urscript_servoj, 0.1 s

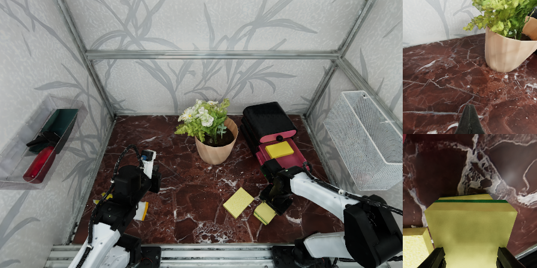R joints 23 78 41 -54 0 71, 177 -227 47, -2 -1 -100, -75 -66 2, 54. L joints -15 36 28 -17 2 0, 264 224 208, 86 -27 -43, -30 -95 1, 0. Camera -131 57 882, 64 0 -77, 0 -100 0
servoj([0.4084, 1.3660, 0.7179, -0.9452, 0.0048, 1.2347]) # right
rq_move(110) # right
servoj([-0.2654, 0.6359, 0.4885, -0.3016, 0.0288, 0.0007]) # left
rq_move(255) # left

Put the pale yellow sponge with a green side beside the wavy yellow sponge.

servoj([0.4200, 1.3703, 0.6928, -0.8988, 0.0031, 1.2213]) # right
rq_move(119) # right
